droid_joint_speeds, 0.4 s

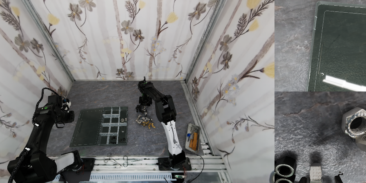R joints 21 134 112 -69 0 27, 419 -141 30, -2 -2 -100, -10 -100 2, 29. L joints 16 67 59 -64 3 5, 238 365 162, 32 5 -95, 16 -99 0, 20. Camera -130 -74 887, 64 0 -77, -1 -100 0

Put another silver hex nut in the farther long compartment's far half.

[0.00, 0.01, -0.07, 0.08, 0.00, 0.00, 0.69, 0.00, 0.00, 0.00, 0.00, 0.00, 0.00, 0.79]
